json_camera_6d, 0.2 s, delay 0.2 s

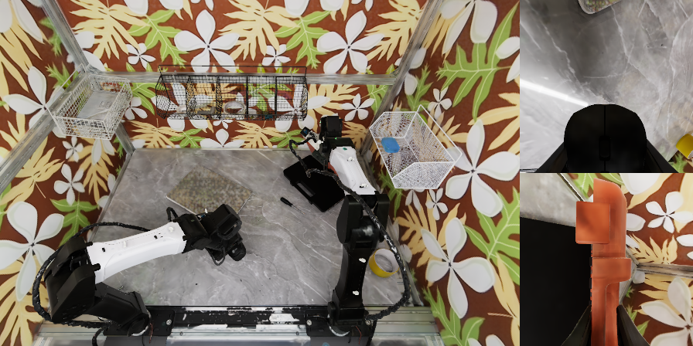R 256 -86 960, 18 -4 98, 64 -75 -15, 22. L -90 239 816, 32 39 86, 74 -67 3, 57. Camera 882, 1 -63 -78
{"right": {"position": [0.256, -0.086, 0.960], "rotation": [-0.745, -0.658, 0.111, 0.642, -0.752, -0.147], "gripper": 0.022}, "left": {"position": [-0.090, 0.239, 0.816], "rotation": [-0.589, -0.631, 0.505, 0.742, -0.670, 0.030], "gripper": 0.057}}

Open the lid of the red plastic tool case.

{"right": {"position": [0.285, -0.112, 0.955], "rotation": [-0.754, -0.650, 0.099, 0.632, -0.758, -0.161], "gripper": 0.022}, "left": {"position": [-0.090, 0.239, 0.816], "rotation": [-0.588, -0.631, 0.506, 0.743, -0.669, 0.029], "gripper": 0.030}}
